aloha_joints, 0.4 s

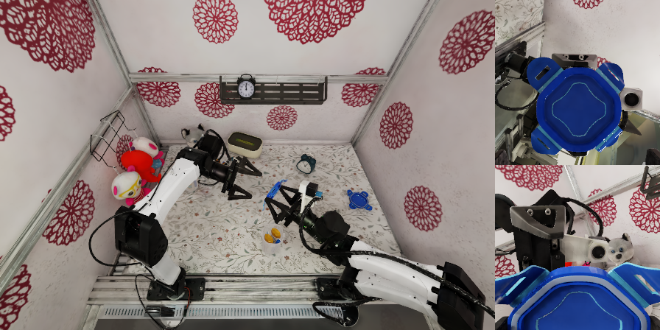R joints 50 55 22 41 2 23, 218 -41 312, 64 74 18, 75 -55 -37, 85. L joints -22 94 88 -63 76 -41, 245 34 326, -27 -93 -23, 25 -30 92, 93. Camera -130 53 879, 64 0 -77, 0 -100 0
[-0.381, 1.641, 1.528, -1.099, 1.330, -0.715, 1.00, 0.864, 0.960, 0.388, 0.715, 0.039, 0.405, 0.91]

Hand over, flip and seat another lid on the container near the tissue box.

[-0.381, 1.641, 1.530, -1.099, 1.330, -0.713, 1.00, 0.865, 0.963, 0.391, 0.702, 0.042, 0.407, 0.81]
